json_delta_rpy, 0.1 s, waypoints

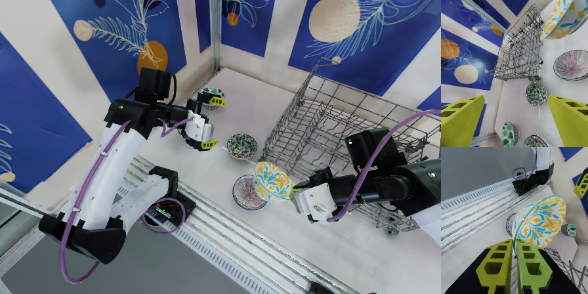R 121 -45 240, -22 63 -75, 53 72 45, 4. L 182 211 291, 63 -67 -40, -64 -15 -76, 93. Camera -129 6 708, 49 31 -82, 54 -84 0

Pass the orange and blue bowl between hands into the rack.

{"right": {"position": {"x": -8.5, "y": 4.4, "z": 17.3}, "rotation": {"roll": 3.8, "pitch": 1.1, "yaw": 3.1}, "grip": 0.00}, "left": {"position": {"x": -31.3, "y": -36.1, "z": -2.0}, "rotation": {"roll": -0.1, "pitch": -3.2, "yaw": -15.8}}}
